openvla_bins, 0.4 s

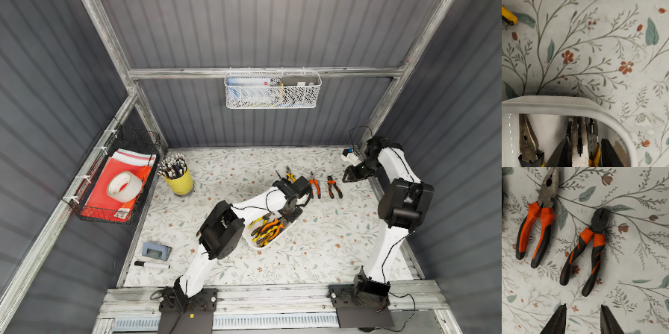R 443 58 938, -27 48 84, 91 -15 38, 28. L 163 200 873, 21 47 86, 65 59 -48, 26. Camera 884, -1 -62 -78

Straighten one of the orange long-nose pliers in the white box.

128 128 128 128 128 128 81 129 132 135 128 128 128 78
